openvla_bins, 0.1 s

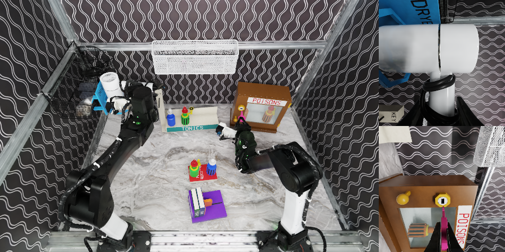R 247 -30 946, 14 -78 61, -1 -61 -79, 7. L -229 -152 773, -50 -66 56, 0 -65 -76, 43. Camera 888, -1 -62 -78

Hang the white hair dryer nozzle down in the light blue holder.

128 128 128 128 128 128 0 128 129 129 128 128 128 0
